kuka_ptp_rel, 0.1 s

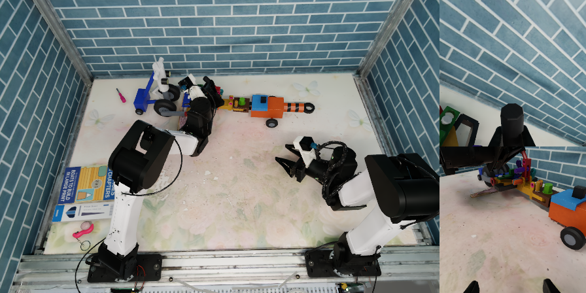R joints 2 99 14 67 -46 -14, 318 -172 80, 63 74 -22, 76 -65 0, 55. L joints -30 129 73 57 -23 -39, 552 61 154, 99 -12 1, -10 -77 63, 16. Camera -100 31 833, 51 0 -86, -2 -100 -1

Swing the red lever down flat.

R: GRIP(54.9)
L: PTP_REL {A1 -0.03, A2 0.04, A3 0.00, A4 0.06, A5 -0.03, A6 0.02}
L: GRIP(0.2)
